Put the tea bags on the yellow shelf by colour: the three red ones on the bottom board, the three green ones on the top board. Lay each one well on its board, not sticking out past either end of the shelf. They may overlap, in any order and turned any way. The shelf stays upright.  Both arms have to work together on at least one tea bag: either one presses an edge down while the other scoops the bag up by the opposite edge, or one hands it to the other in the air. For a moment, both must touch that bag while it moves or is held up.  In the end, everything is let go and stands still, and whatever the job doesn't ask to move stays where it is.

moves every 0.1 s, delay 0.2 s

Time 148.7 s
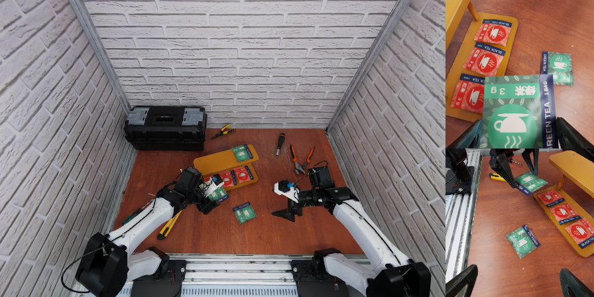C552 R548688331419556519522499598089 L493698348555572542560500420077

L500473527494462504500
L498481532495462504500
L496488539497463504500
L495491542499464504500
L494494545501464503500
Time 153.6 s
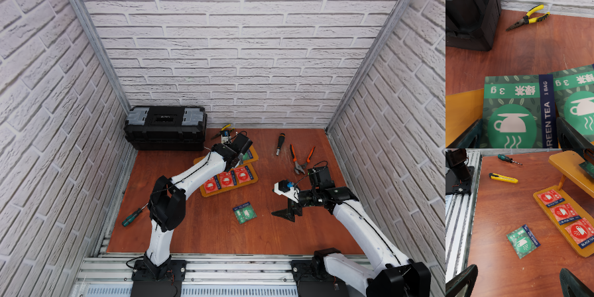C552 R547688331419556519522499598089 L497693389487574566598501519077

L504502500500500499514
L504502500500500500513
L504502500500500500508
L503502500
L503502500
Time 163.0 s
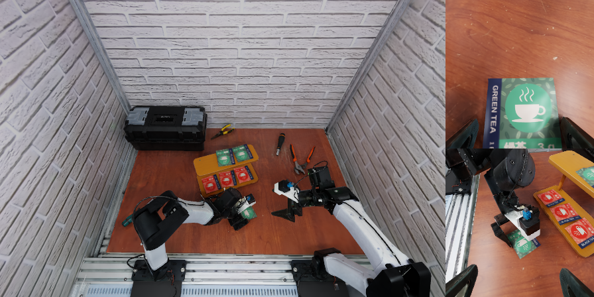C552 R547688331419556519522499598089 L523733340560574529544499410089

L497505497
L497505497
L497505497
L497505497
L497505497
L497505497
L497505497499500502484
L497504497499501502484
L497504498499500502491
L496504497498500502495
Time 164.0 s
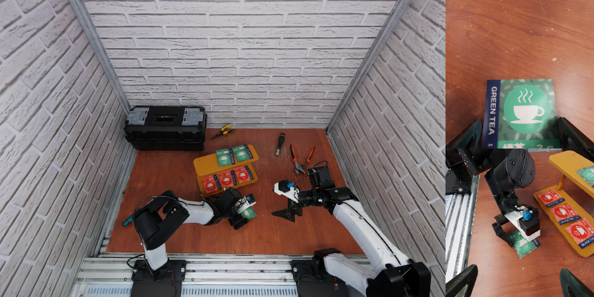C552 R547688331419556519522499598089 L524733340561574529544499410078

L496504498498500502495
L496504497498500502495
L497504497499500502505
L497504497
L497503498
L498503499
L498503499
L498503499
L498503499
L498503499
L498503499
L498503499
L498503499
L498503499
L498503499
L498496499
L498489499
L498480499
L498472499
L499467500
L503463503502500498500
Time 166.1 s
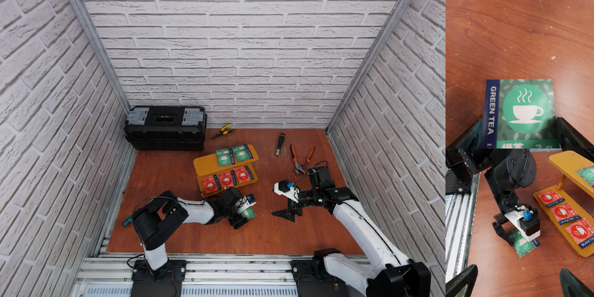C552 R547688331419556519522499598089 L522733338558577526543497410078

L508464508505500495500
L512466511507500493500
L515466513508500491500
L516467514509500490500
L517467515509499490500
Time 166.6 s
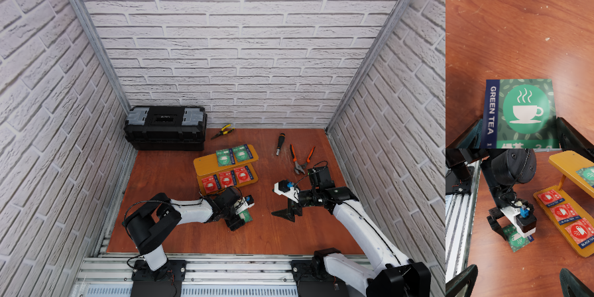C552 R547688331419556519522499598089 L518732335553582521543495410078

L517467515509499490500
L517467515509500490500
L517471515509500490500
L514479513507500492500
L509489509505500495500
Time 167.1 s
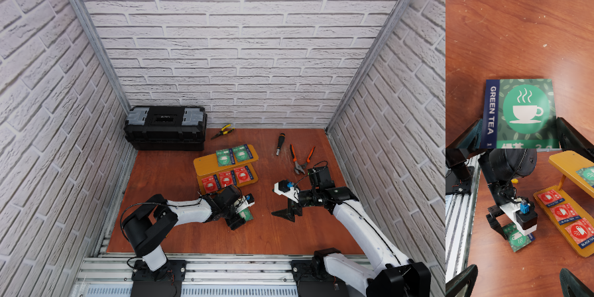C552 R547688331419556519522499598089 L520726337556579524543496410078

L505495505503500497500
L503497503
L501499502
hold
hold
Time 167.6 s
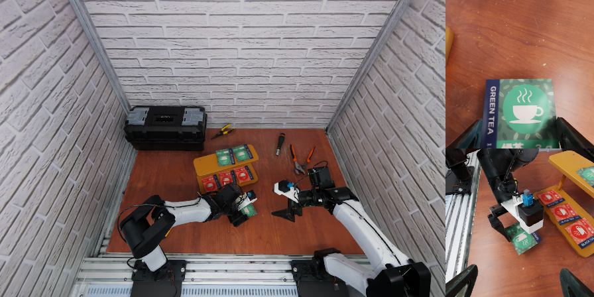C552 R547688331419556519522499598089 L523723339560575527543498410078

L499502500
L499502500
L499502500
L499502499
L499502499
L499502499
L499502499
L497495502499496501500
L494488504499492501500
L489474509499484500500
L487461513499478499500
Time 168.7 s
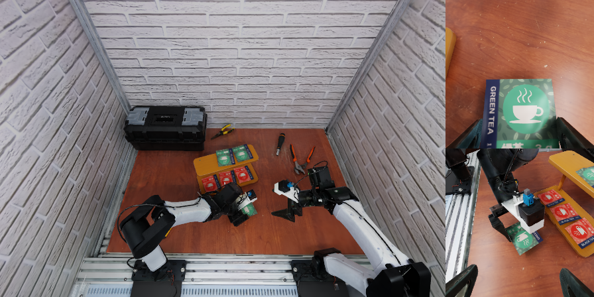C552 R547688331419556519522499598089 L522723340559576529545499411078

L484454516499474499500
L482456516498472500500
L477463515497471501500
L473467514496470502500
L471469514496469502500
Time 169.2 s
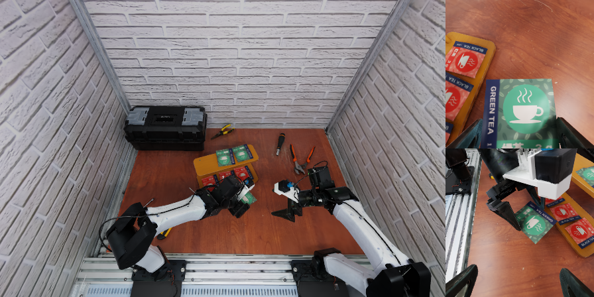C552 R547688331419556519522499598089 L519705347552572546566499425078

L471468515497469502500
L470469516497469502500
L468471517498469502500
L465476519498469502500
L463481521497469502500
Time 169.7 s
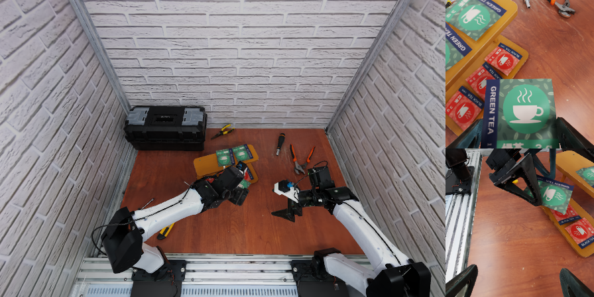C552 R547688331419556519522499598089 L511690354535572560587498451078

L461489525497468503500
L460495529496468504500
L459503531496468504500
L459506531495468504500
L459507531496469504500
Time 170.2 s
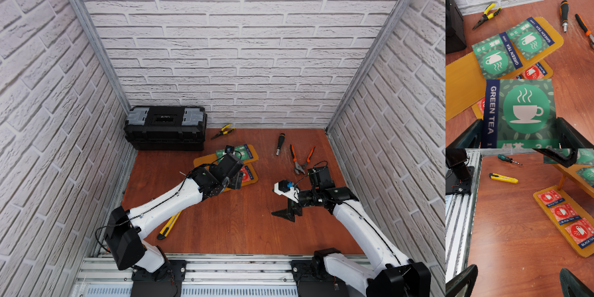C552 R547688331419556519522499598089 L499681364514571569599496484078

L461506531496469503500
L462509528497470503500
L465511525497473503500
L470512517497478504500
L476516512497483504500
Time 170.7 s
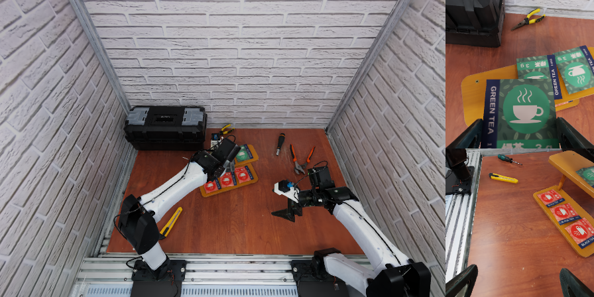C552 R547688331419556519522499598089 L487681377491573568598496518078

L480517508497487503500
L483518507498489503500
L484518507498490503500
L486518506498492504500
L488517506498493504500
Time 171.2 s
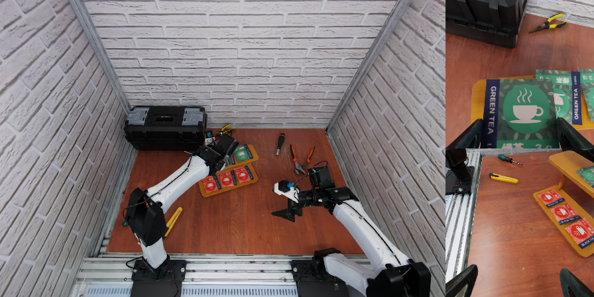C552 R547688331419556519522499598089 L482684380482574565595496530078

L489517505498494504500
L489518504498494503500
L489519504499495503500
L489518503499495503500
L490516501498496504500
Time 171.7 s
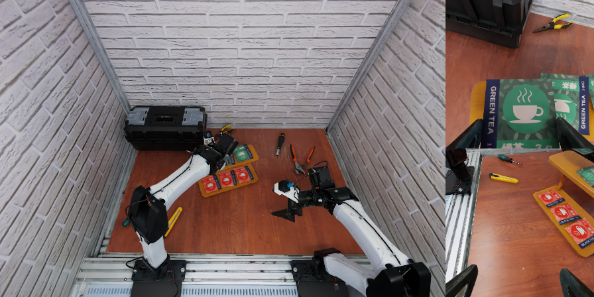C552 R547688331419556519522499598089 L481686382481574565594496533078

L491512501498496504500
L491511501498496504500
L491511501498496504500
L491511501498496504500
L492510500498496503500
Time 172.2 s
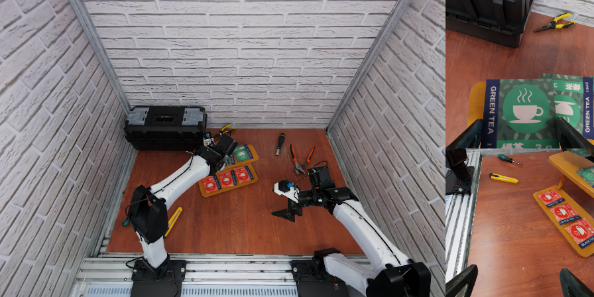C552 R547688331419556519522499598089 L481688382480574564594497533078

L493507499499497502500
L495504498
L496503497
L498501498
L499500498
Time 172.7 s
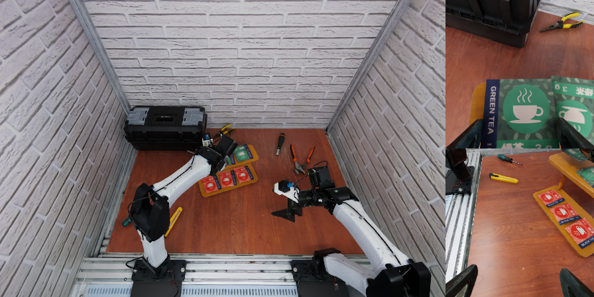C552 R547688331419556519522499598089 L479690382476574563593499537078

hold
hold
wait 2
L500502499500501500500
L500505499
L500506500
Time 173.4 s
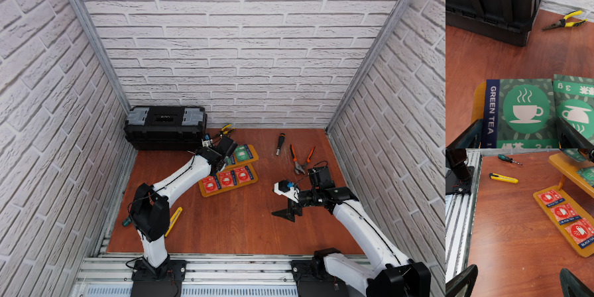C552 R547688331419556519522499598089 L478691382475574562593500537078

L502503502
L503500504503502498500
L504499505503502498500
L504496505503502498500
L504493505503502498500
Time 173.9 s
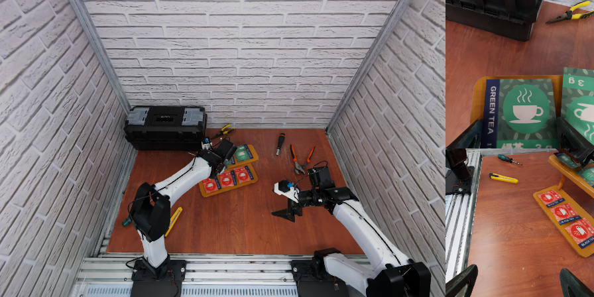C552 R547688331419556519522499598089 L477695380474575560593503537078

L504493504503502498514
L504493504502502498512
L504494503502502498508
L503494503
L503494502
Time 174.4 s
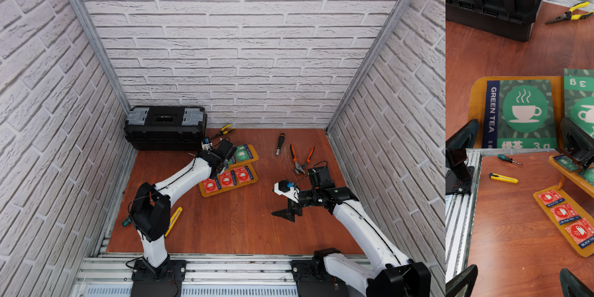C552 R547688331419556519522499598089 L477695381474575561593502537089

L502495501
L502496500
L502496500
L501498499
hold
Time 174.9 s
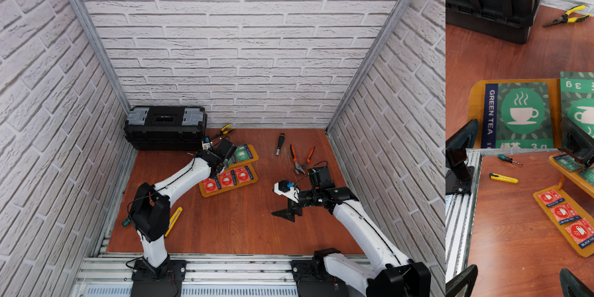C552 R547688331419556519522499598089 L478694382476574563593501536089

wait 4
L500496499
L501493498
L502484494
L503475491
L507470479
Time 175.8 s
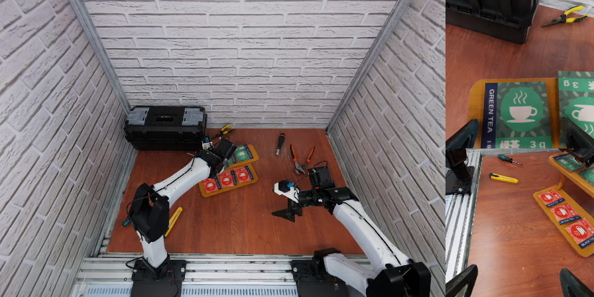C552 R547688331419556519522499598089 L478693381476574562594500535089

L510471469
L508481470
L505487472499497502500
L501492476500496503500
L500493477500496503500
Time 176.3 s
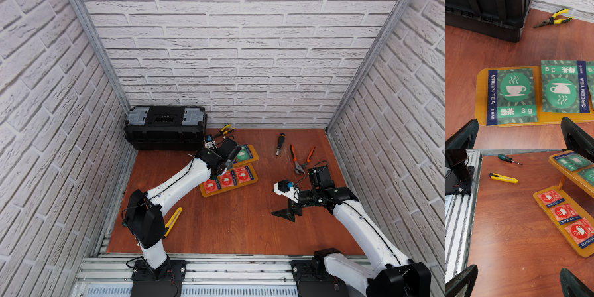C552 R547688331419556519522499598089 L483684373480575563595497532089

L501491478501497503500
L500491482501497503500
L498493486501497503500
L498493489502497502500
L498493490502497502500
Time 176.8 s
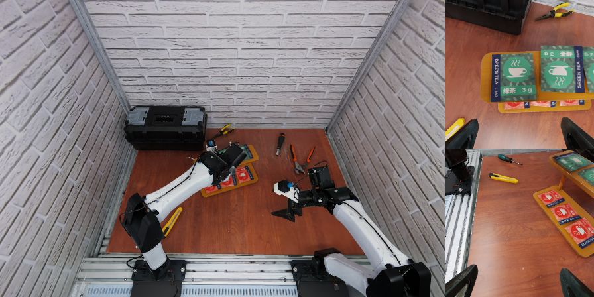C552 R547688331419556519522499598089 L485682366479576562594499533089

L499492490502497502500
L499493489502497503500
L499494490502498503500
L498494493502498503500
L497494496502498502500
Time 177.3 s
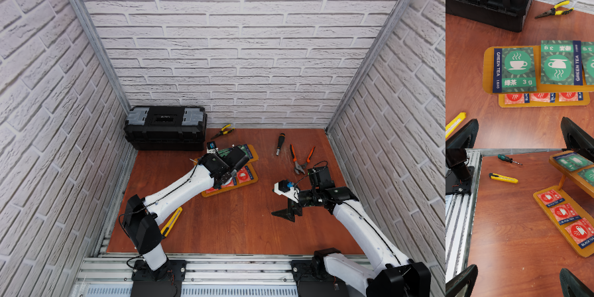C552 R547688331419556519522499598089 L486681363478576562594499534089

L496495498502498502500
L497495499502498502500
L497495499502498503500
L497496499502498503500
L498496499502498502500
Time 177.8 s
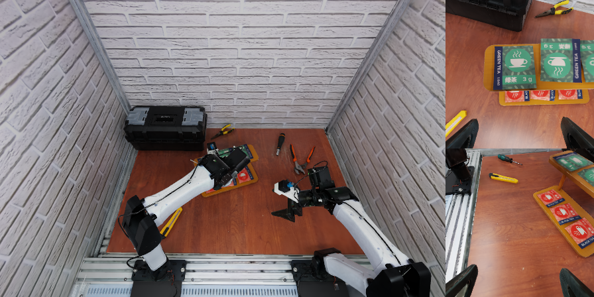C552 R547688331419556519522499598089 L485681362478575562594499535089

hold
hold
hold
hold
L501502500
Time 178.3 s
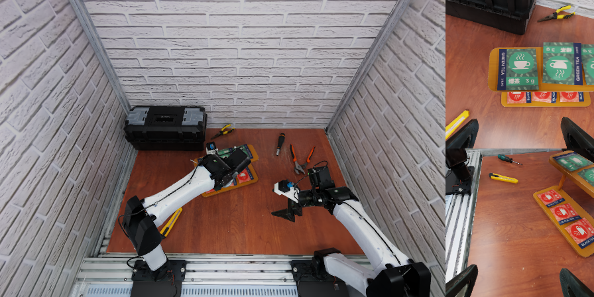C552 R547688331419556519522499598089 L484679362476574563593499536089

L501502500
L501502500
L501502500
L501502500
L501502500
L501502500
L501502500
L501502500
L501502501
L501502501
L501502501
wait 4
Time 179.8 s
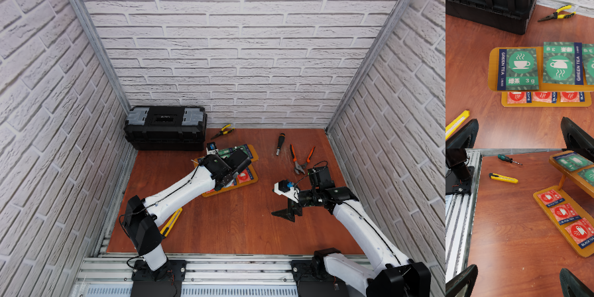C552 R547688331419556519522499598089 L485680362475574563593500536089

done
